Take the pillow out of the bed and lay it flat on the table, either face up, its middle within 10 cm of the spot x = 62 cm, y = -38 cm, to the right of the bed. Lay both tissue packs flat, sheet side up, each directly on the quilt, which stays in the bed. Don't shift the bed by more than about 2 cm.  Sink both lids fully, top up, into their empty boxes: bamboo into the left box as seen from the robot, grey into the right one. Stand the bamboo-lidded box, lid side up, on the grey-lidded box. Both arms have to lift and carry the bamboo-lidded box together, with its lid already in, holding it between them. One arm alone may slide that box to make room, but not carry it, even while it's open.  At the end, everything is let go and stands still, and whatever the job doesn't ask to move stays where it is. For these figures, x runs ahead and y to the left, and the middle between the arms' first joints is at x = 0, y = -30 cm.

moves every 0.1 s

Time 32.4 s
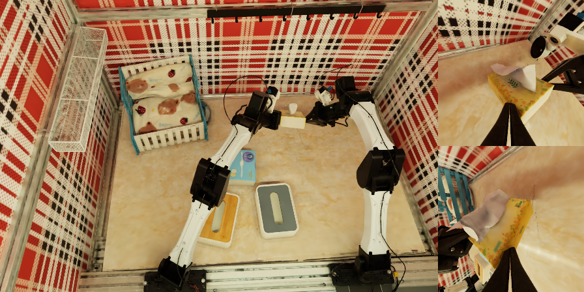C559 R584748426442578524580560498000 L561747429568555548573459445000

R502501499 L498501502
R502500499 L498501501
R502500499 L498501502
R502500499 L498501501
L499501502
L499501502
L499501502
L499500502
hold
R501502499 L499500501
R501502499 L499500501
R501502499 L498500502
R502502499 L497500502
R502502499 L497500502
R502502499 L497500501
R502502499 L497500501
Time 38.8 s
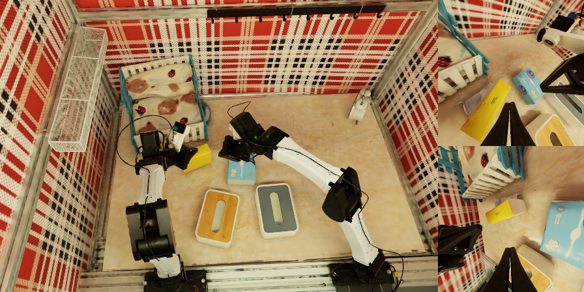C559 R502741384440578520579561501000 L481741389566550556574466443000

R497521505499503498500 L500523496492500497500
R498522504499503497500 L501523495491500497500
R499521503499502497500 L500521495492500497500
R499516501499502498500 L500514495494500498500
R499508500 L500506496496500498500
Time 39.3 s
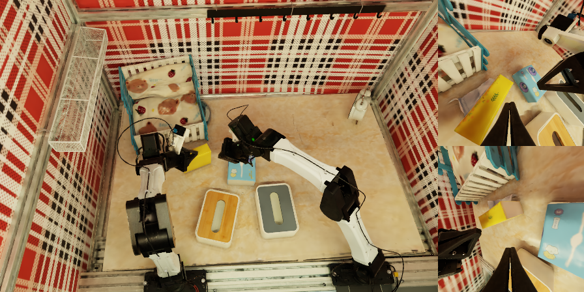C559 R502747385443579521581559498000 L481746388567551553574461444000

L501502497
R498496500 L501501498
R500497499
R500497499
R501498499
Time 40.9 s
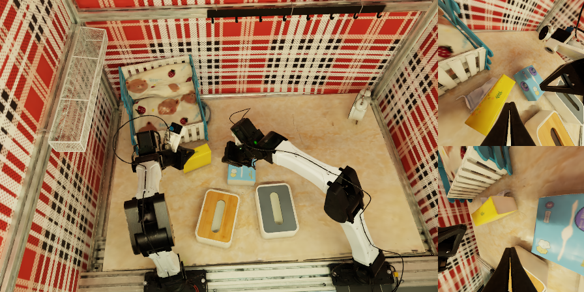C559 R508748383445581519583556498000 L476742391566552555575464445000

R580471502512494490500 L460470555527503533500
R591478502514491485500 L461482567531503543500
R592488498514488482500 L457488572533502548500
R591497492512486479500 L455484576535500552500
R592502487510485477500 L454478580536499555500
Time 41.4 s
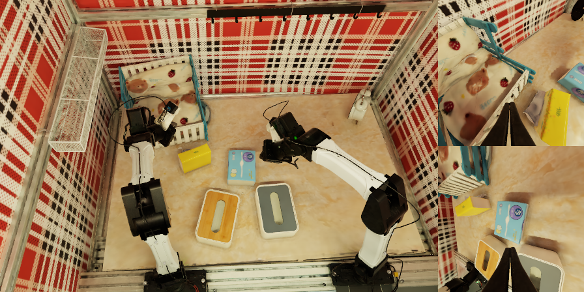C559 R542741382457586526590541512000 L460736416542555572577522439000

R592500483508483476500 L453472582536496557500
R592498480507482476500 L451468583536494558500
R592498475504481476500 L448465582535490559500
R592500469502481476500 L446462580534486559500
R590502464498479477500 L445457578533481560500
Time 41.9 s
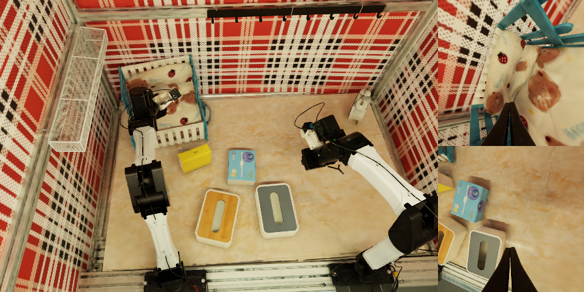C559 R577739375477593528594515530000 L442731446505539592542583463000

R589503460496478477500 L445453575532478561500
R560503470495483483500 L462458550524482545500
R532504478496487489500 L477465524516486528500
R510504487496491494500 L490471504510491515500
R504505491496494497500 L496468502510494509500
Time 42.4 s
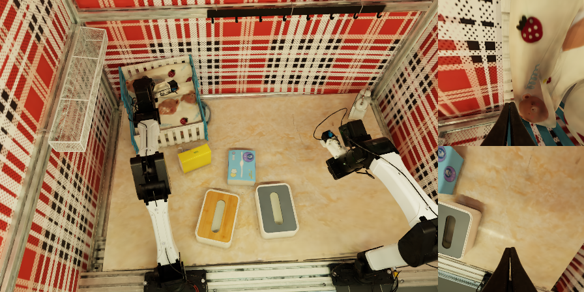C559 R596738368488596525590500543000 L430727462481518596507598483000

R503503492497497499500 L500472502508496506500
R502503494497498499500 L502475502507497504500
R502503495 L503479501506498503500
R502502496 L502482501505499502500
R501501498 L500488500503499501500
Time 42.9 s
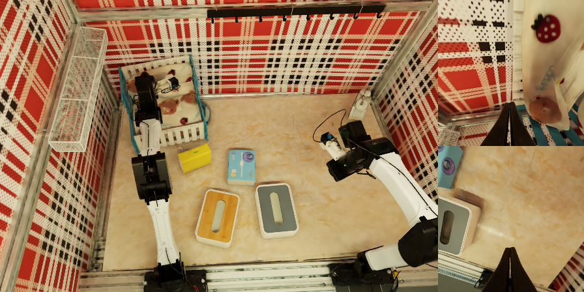C559 R596739366489597522589500546000 L431722463478512597502599488000

L499492499
L499495499
L500497499
L500497499
L500497499
L500497499
L500497499
L500498499
L500498499
L500497499
L500498499
L500498499
L500498499
hold
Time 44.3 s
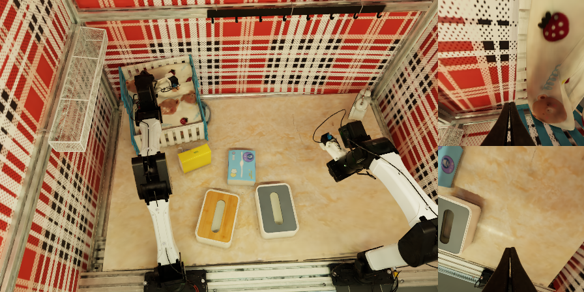C559 R596739366489597522589500546000 L430721462477511597502599490000

hold
hold
L500503500
L499502500
L499502500
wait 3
L500504510
L500507521
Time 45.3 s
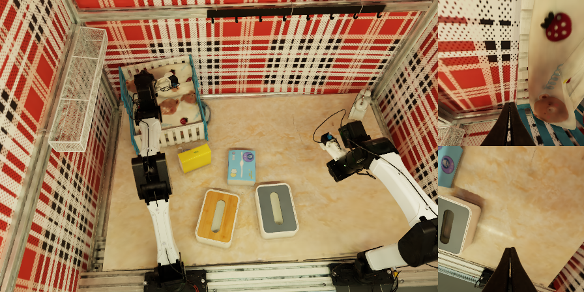C559 R596739366489597522589500546000 L430717463477509597502600491000

L499512528
L499535530496501499500
L500559526490501498500
L500566522488501498500
L501563516489501498500
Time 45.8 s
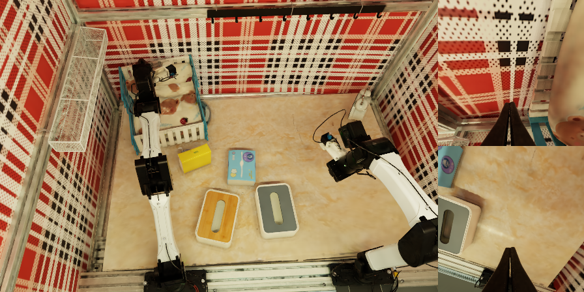C559 R596739366489597522589500546000 L428715471476504597501600496000

L502555511492501498500
L503550509494501499500
L503550509495501499500
L503550509495501499500
L503550509494501499500
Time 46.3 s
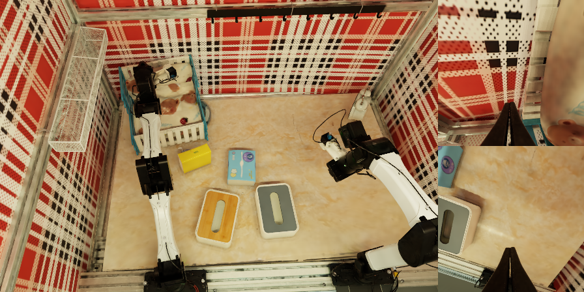C559 R596739366489597522589500546000 L428719472476506597502600494000

L503547508494501499500
L503544507495501499500
L503541507495501499500
L503541507495501499500
L503536506495501499500
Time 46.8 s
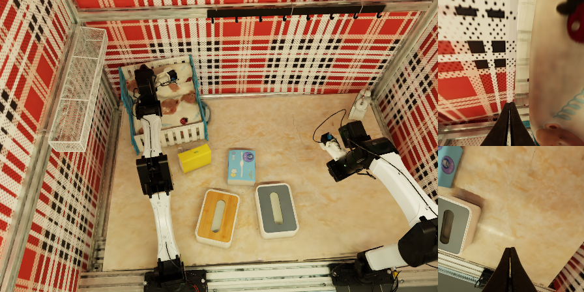C559 R596739366489597522589500546000 L428726473477509597502600492000

L503525504496501499500
L503509502
L502497500
L501494499
L501495499
L501495499
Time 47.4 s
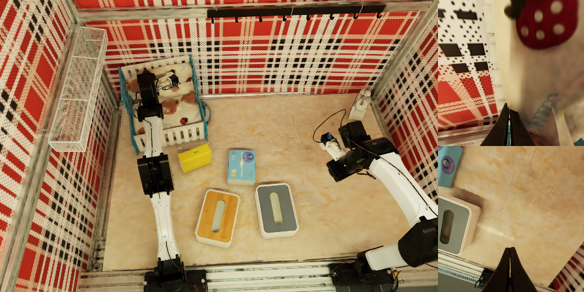C559 R596739366489597522589500546000 L429732474477512597503599488000

L500495499
L500494499
L500494499
L500494499
L500494499
L500494499
L500494499
L501495498
L502496496
L503496492
L503496489
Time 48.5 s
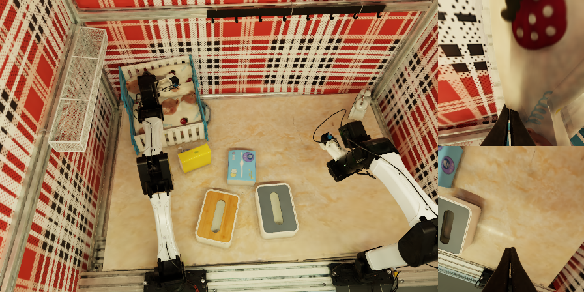C559 R596739366489597522589500546000 L429732472478512597503599488000

L504497488
L504497488
L505499488
L505500489
L505501489
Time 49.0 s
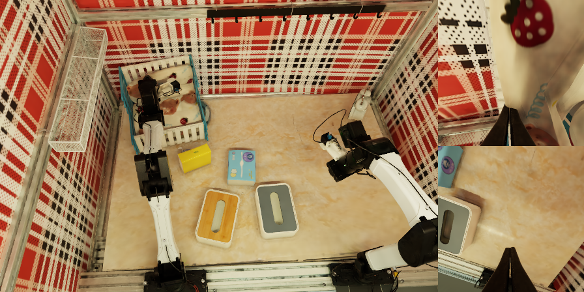C559 R596739366489597522589500546000 L431732467478512597503599488000

L504502489
L504502489
L504503489
L505505487
L505508484
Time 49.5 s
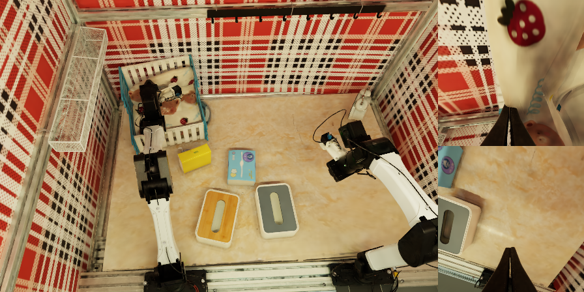C559 R596739366489597522589500546000 L433733462479511597503599489000

L505510483
L505512483
L505513483
L505508482
L504497482504498501500
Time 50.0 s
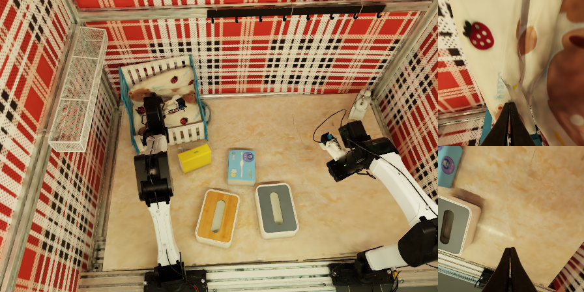C559 R596739366489597522589500546000 L436743453480517596504598483000

L503487483506498502500
L502476485507498502500
L501471486507498502500
L497470490500498500514
L492472494492499499509
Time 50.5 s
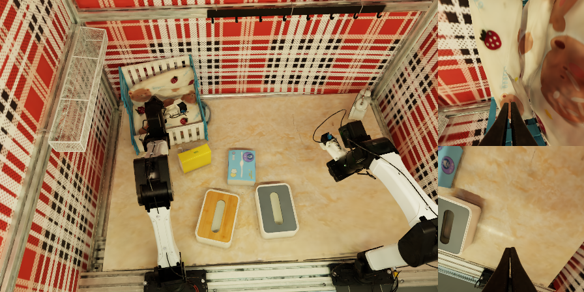C559 R596739366489597522589500546000 L438739447480516597504599484007

L489477496485500497514
L486481497481500497507
L485486495478501496514
L483493492475501495509
L486504491480500497540
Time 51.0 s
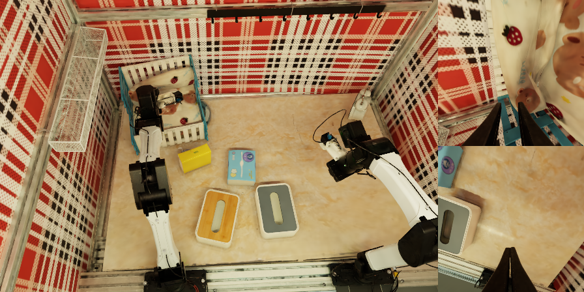C559 R596739366489597522589500546000 L435728448483533593507594467034

L491514491485500498540
L495524492488500499540
L495519495492500500524
L495511498495500501513
L494508499497500501500
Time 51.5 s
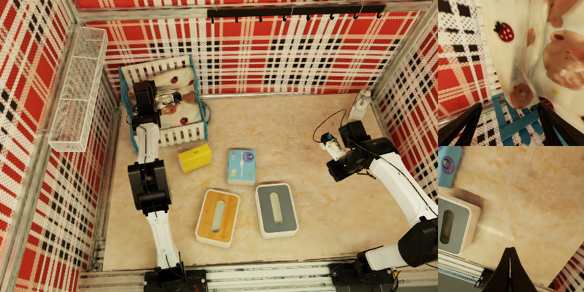C559 R596739366489597522589500546000 L435731446484543589509590458085

L494507500
L494506500
L494505500
L495504501
L496504501
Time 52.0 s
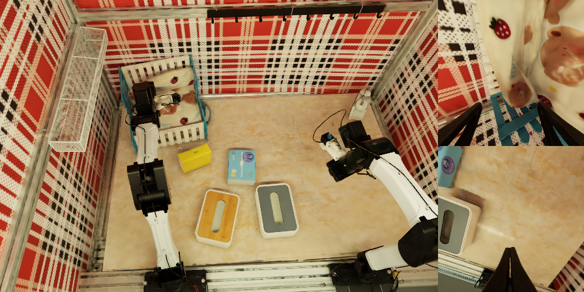C559 R596739366489597522589500546000 L434731445484544588509590457085

L498503502
L500503502
L500504502
L500504501
L500503501
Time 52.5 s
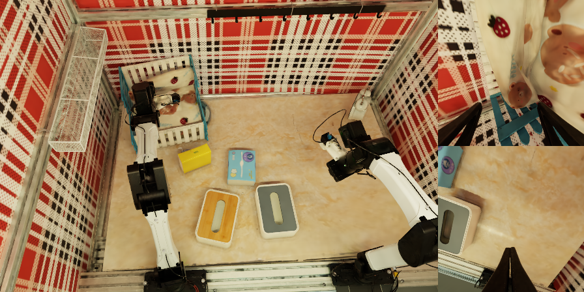C559 R596739366489597522589500546000 L434732445483544588508590457085

hold
hold
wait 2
L503503510502496500500
L505508519504492501500
L506513526505488501500
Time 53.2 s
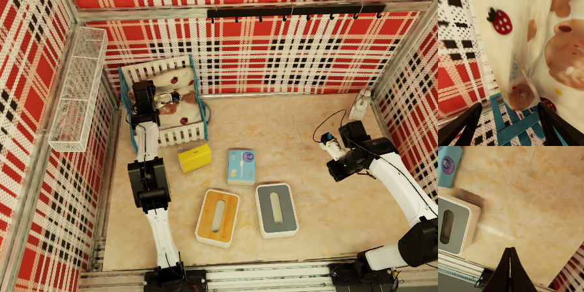C559 R596739366489597522589500546000 L433734449480543588509590458085

L509515528506486501500
L507510526506488501500
L501503523506491501500
L493498520505493501500
L492497518504495500500
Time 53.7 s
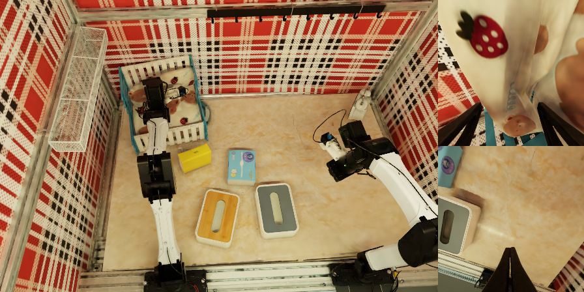C559 R596739366489597522589500546000 L436739459473538588511592463085

L492502516502496500500
L492509513499496499500
L492512510498497499500
L492514507497497499500
L493513504497497499500
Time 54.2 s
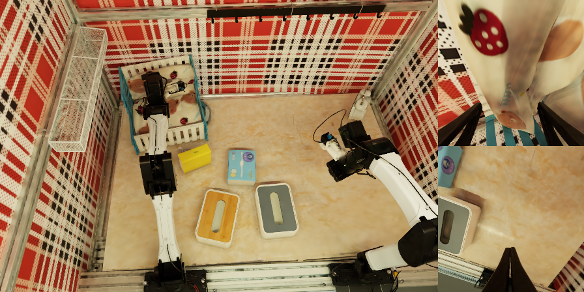C559 R596739366489597522589500546000 L434740466472536589511593466085

L493510504498497499500
L494508502498497499500
L495507500498497499500
L495506498498497499500
L496506498498497500500
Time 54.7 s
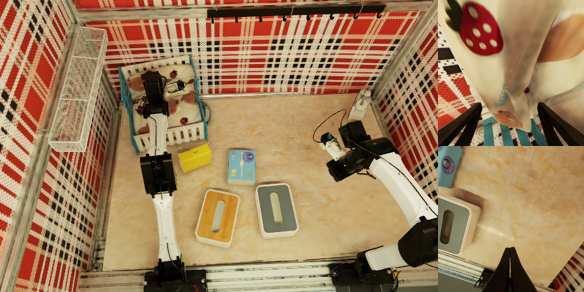C559 R596739366489597522589500546000 L434741467472537589511593465085

L496505498499497500500
L496505498
L496505498
L497505499
L498505499
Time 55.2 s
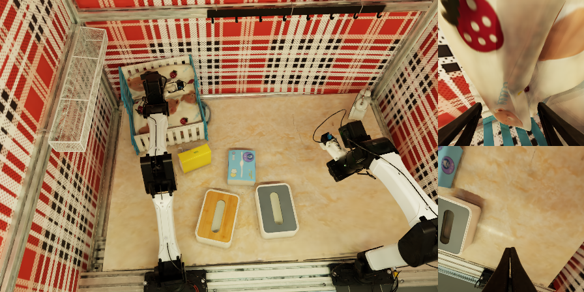C559 R596739366489597522589500546000 L433741467470537588512593465085

L499505499
L499504499
L500504499
hold
hold
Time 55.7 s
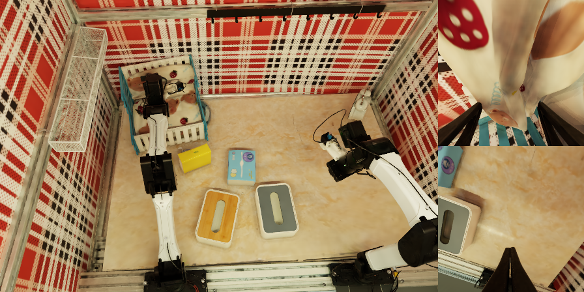C559 R596739366489597522589500546000 L432743466470539587512592463085

L500496501
L500496501
L500496501
L500496501
L501496501
L505488489501500500492
L509480476501500500492
L508466473506503501460
L508444478514505503464
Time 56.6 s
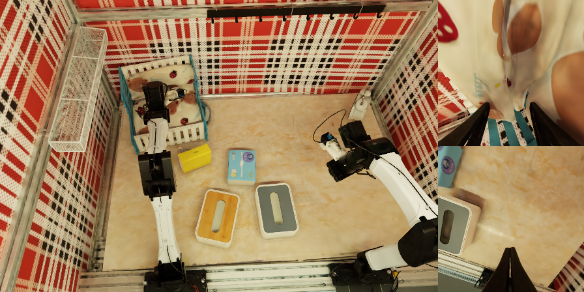C559 R596739366489597522589500546000 L433746459470542586513591460052

L504431493521507505460
L502427501524509506473
L499428510525509507468
L499432513524510507480
L502444510518508506500
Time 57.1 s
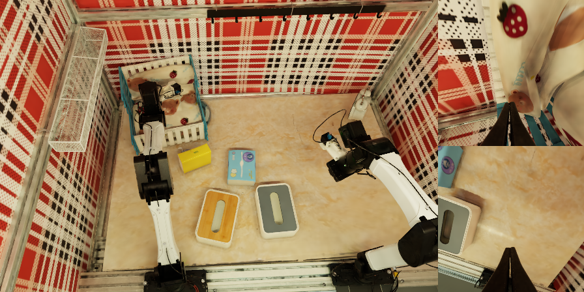C559 R596739366489597522589500546000 L431731461474520594507598481000

L505455507513506505500
L507470504508505503500
L507481503504504503500
L506484502503503502500
L505484502503503502500
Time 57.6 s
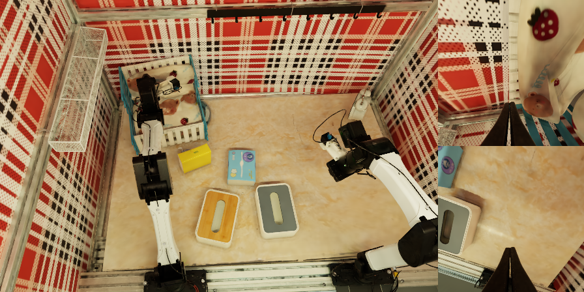C559 R596739366489597522589500546000 L432724462477513596504599488000

L505487501502502502500
L504491500
L503494500
L502494500
L502495499
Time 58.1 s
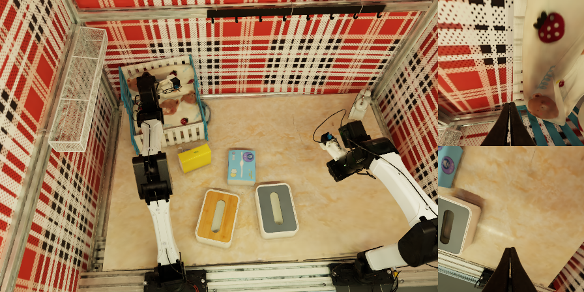C559 R596739366489597522589500546000 L432722462478511597502599489000

L501496499
L500498499
L500498499
L500498499
L500498499
L500498499
L499498499
L499498499
L500498499
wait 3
L498501509500501499500
L497503519500503500500
L496507527501503500500
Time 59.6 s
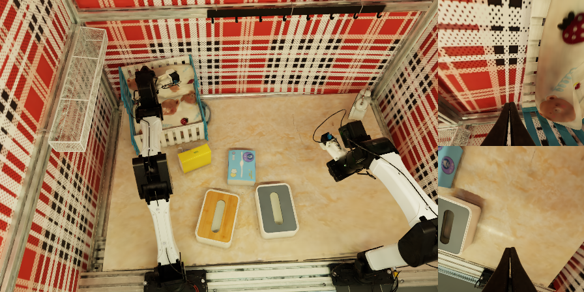C559 R596739366489597522589500546000 L432713465479505598501600495000

L497531531497504499500
L495559529491503498500
L494570526488502498500
L494568519488501498500
L495558512490501498500
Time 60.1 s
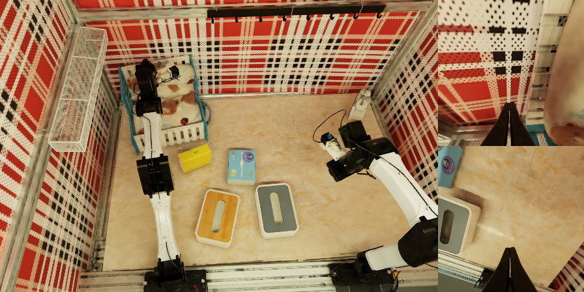C559 R596739366489597522589500546000 L432717473481505598501600495000

L495552508492501498500
L496548508494501499500
L495545507495500499500
L495544507495500499500
L495539506495500499500
